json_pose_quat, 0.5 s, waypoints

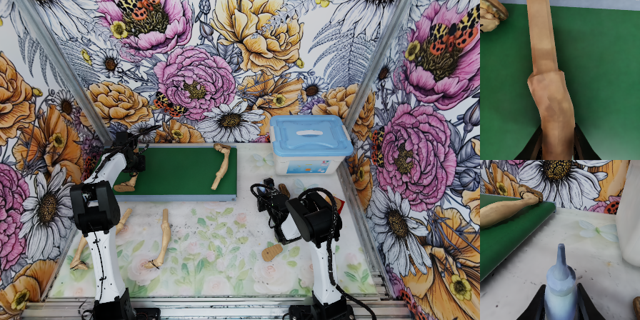R 462 -147 41, 92 32 -22, 33 -94 0, 29. L 572 404 63, 47 17 -87, 14 -98 -11, 29. Camera -104 -49 901, 65 -1 -76, -1 -100 0
{"right": {"position": [0.462, -0.147, 0.041], "rotation": [0.103, -0.770, -0.130, -0.616], "gripper": 0.029}, "left": {"position": [0.572, 0.404, 0.063], "rotation": [0.072, -0.965, -0.055, -0.245], "gripper": 0.029}}

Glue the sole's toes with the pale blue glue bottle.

{"right": {"gripper": 0.055}, "left": {"position": [0.572, 0.403, 0.064], "gripper": 0.058}}
